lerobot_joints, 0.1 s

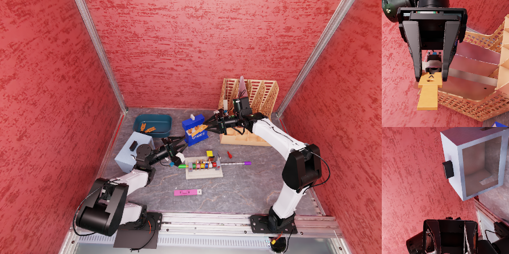R joints 23 105 90 -26 -61 69, 365 10 272, 0 94 -33, -27 -32 -91, 26. L joints -12 74 20 64 48 58, 286 113 248, 49 -87 11, -31 -29 -91, 36. Camera -135 86 872, 63 0 -77, 2 -100 2
{"right_j1.pos": 22.6, "right_j2.pos": 105.3, "right_j3.pos": 90.0, "right_j4.pos": -25.8, "right_j5.pos": -60.9, "right_j6.pos": 68.7, "right_grip.pos": 29, "left_j1.pos": -11.8, "left_j2.pos": 73.6, "left_j3.pos": 19.6, "left_j4.pos": 63.7, "left_j5.pos": 47.8, "left_j6.pos": 58.3, "left_grip.pos": 40}

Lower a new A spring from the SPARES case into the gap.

{"right_j1.pos": 22.6, "right_j2.pos": 105.2, "right_j3.pos": 90.3, "right_j4.pos": -25.8, "right_j5.pos": -61.0, "right_j6.pos": 68.6, "right_grip.pos": 21, "left_j1.pos": -12.6, "left_j2.pos": 73.4, "left_j3.pos": 20.0, "left_j4.pos": 66.0, "left_j5.pos": 46.0, "left_j6.pos": 58.4, "left_grip.pos": 40}
